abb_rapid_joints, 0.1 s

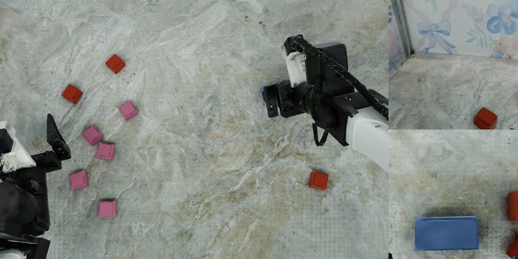R joints 12 107 67 -16 0 -2, 445 -211 57, 52 12 -84, 24 -97 1, 92. L joints -7 90 11 73 -21 0, 358 314 129, 97 22 -13, 22 -98 -3, 92. Camera 152 2 742, 29 -1 -96, -4 -100 0
T_ROB_R: MoveAbsJ [12.1,107.4,66.6,-16.1,-0.4,-2.4], vmax, fine, tool0;
T_ROB_R: g_MoveTo 92.4;
T_ROB_L: MoveAbsJ [-7.4,90.0,10.6,72.7,-21.1,-0.1], vmax, fine, tool0;
T_ROB_L: g_MoveTo 92.4;

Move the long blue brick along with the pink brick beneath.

T_ROB_R: MoveAbsJ [12.5,107.7,67.5,-17.1,-1.0,-3.0], vmax, fine, tool0;
